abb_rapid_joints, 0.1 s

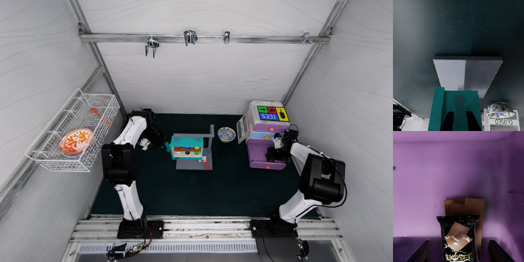R joints -17 97 59 -30 -5 -10, 361 -400 59, 38 -2 -93, -11 -99 -2, 60. L joints -3 111 97 -77 25 -91, 363 224 144, -2 -42 -91, 100 -1 -2, 10. Camera -125 64 865, 64 -2 -76, -1 -100 1
T_ROB_R: MoveAbsJ [-17.0,97.3,59.2,-30.2,-5.4,-10.0], vmax, fine, tool0;
T_ROB_R: g_MoveTo 59.8;
T_ROB_L: MoveAbsJ [-2.6,110.9,97.3,-76.7,24.6,-91.4], vmax, fine, tool0;
T_ROB_L: g_MoveTo 10.1;

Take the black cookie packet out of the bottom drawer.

T_ROB_R: MoveAbsJ [-16.2,98.4,57.1,-26.4,-3.1,-6.7], vmax, fine, tool0;
T_ROB_R: g_MoveTo 60.3;
T_ROB_L: g_MoveTo 0.0;
